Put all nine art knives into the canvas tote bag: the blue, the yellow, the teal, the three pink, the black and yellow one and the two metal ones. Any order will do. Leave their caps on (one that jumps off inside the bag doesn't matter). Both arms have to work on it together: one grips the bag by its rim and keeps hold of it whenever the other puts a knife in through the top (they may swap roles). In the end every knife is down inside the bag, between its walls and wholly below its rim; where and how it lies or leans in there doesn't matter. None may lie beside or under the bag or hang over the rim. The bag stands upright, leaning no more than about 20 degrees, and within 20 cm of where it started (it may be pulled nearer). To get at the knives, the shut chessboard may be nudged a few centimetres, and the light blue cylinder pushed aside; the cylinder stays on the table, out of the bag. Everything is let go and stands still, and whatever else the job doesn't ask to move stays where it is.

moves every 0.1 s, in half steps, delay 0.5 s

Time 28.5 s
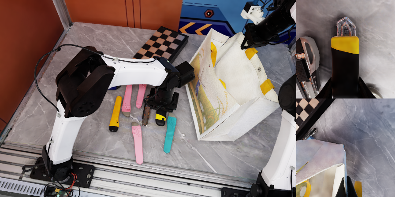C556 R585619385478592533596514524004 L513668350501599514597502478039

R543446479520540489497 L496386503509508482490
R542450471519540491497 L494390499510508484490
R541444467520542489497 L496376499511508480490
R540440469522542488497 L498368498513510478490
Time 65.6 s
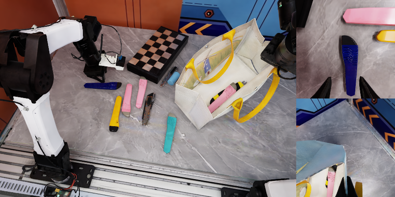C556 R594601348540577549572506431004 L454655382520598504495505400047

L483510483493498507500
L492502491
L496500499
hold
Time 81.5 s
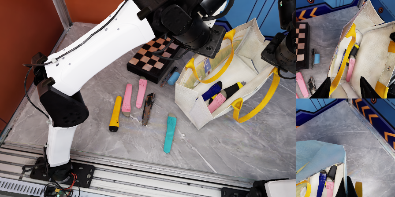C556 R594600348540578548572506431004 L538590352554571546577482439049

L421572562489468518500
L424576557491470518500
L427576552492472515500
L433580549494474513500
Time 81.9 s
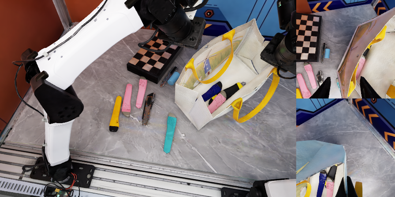C556 R594601348540578548572506431004 L529591359547575548584481449049

L439580548496474513500
L443582546496476513500
L454560542500480510500
L452562540500480510500
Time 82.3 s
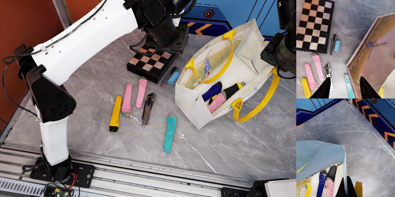C556 R594601348540578548572505431004 L518604364534583544590484461049

L450566541500480512500
L444582540498478514500
L450566539500480512500
L449570537500480514500
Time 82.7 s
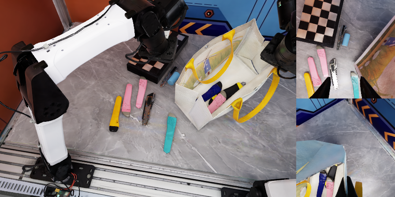C556 R594601348540578548572505431004 L512615365527587540594486468049

L449572537498480514500
L441590536497478517500
L445574535496480515500
L445582533497480517500
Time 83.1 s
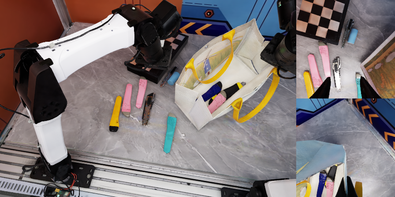C556 R594601348540578548572505431004 L508625366522590537595488473049

L449584533497482517500
L446596529493482519500
L446594529493482521500
L452578528495484519500
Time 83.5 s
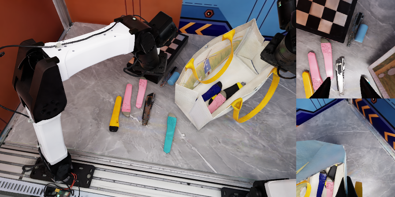C556 R594601348540578548572505431004 L505634367518592535597489477049

L454570526495486519500
L453564524497486519500
L451566524495486519500
L449566521495486519500
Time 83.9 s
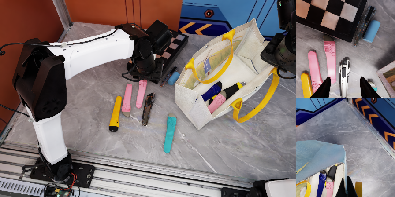C556 R594601348540578548572505431004 L501643368515593532598491482049

L449564521495486519500
L450562518495486519500
L450560518495488519500
L450560518495488519500
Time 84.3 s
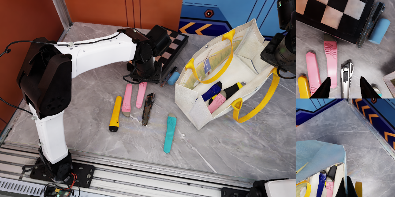C556 R594601348540578548572505431004 L500648369513594531598492485049

L450554516495488519500
L452550516497488519500
L454546516497490519500
L454544516497490519500
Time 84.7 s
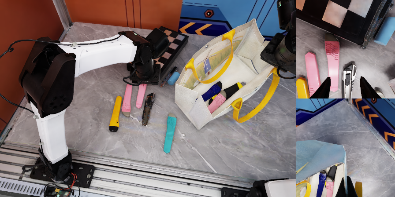C556 R594601348540578548572505431004 L499651370511595530599492486049

L454544514497490519500
L454544514497490519500
L458538513497492517500
L471522509500494512500
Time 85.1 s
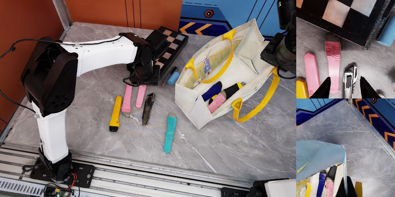C556 R594601348540578548572505431004 L499653370511595530599493487049

L485504507501498508500
L494498501
hold
hold
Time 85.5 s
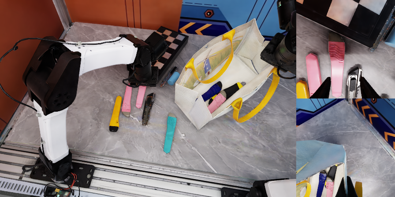C556 R594601348540578548572505431004 L496656371507596528599496490049

hold
L502498498
L504496499
L504496499
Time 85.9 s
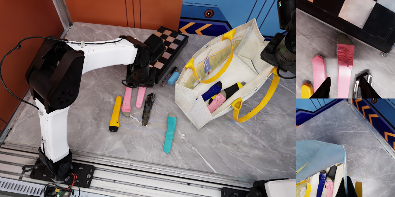C556 R594601348540578548572506431004 L493658372502596529600500492049

L504496501
L506496501
L507496503
L505512505502502498500
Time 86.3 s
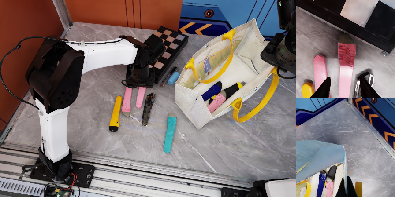C556 R594601348540578548572506431004 L493658372501596528600501492049

L504528510502504498500
L504538510500506498500
L501536506500506500500
L497536505
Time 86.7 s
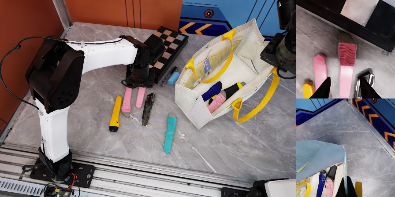C556 R594601348540578548572505431004 L492658371501596528600501492049

L497530505
L495532505
L495532505
L493532505
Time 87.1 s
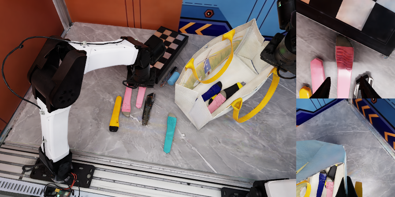C556 R594601348540578548572505431004 L494660373502596529600501490049

L495532505498502498500
L492528503
L494524501
L494518499
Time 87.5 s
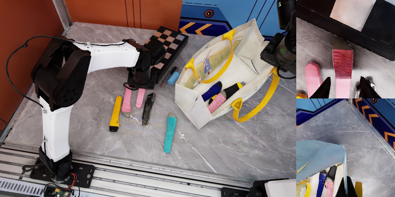C556 R594601348540578548572505431004 L494663374502596529599501489049

L495516497
L493516495
L493516495
L495512495
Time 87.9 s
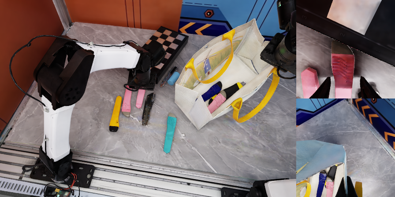C556 R594601348540578548572505431004 L494666375502596529599501488049

L498506498
hold
hold
L500500500500500500460
